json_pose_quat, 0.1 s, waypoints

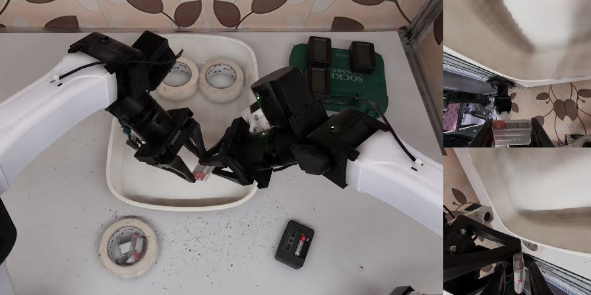R 259 -12 183, 13 71 -69, -36 -61 -70, 24. L 263 18 168, -34 -59 -73, 86 -51 1, 41. Camera 0 2 729, 47 -5 -88, -4 -100 4
{"right": {"position": [0.259, -0.012, 0.183], "rotation": [0.395, -0.897, 0.197, 0.014], "gripper": 0.024}, "left": {"position": [0.263, 0.018, 0.168], "rotation": [0.185, 0.808, 0.461, -0.316], "gripper": 0.041}}

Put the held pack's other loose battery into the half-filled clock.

{"right": {"position": [0.259, -0.013, 0.181], "rotation": [0.393, -0.898, 0.198, 0.013]}, "left": {"rotation": [0.182, 0.808, 0.465, -0.314], "gripper": 0.025}}
